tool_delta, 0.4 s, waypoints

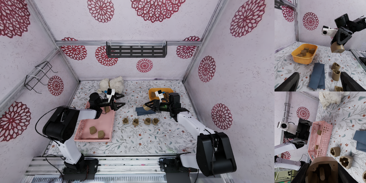R 73 607 380, -91 30 29, 37 90 22, 44. L -103 602 424, 98 -3 18, 17 -11 -98, 71. Camera 799, 0 77 64, 100 0 0

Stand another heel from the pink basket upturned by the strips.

R484532459484486480486 L502464497486502486501
